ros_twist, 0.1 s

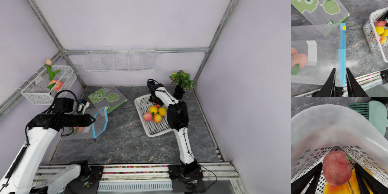R 489 -171 59, 25 -19 -95, -50 -87 4, 79. L 245 263 215, 43 -26 -86, -8 -96 25, 21. Camera -52 -61 791, 64 -1 -77, -2 -100 0

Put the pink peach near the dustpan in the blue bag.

right_twist: {linear: {x: -0.009, y: 0.001, z: -0.015}, angular: {x: -0.01, y: 0.05, z: 0.00}}
right_gripper: {position: 0.069}
left_twist: {linear: {x: 0.000, y: 0.000, z: 0.000}, angular: {x: 0.00, y: 0.00, z: 0.00}}
left_gripper: {position: 0.016}
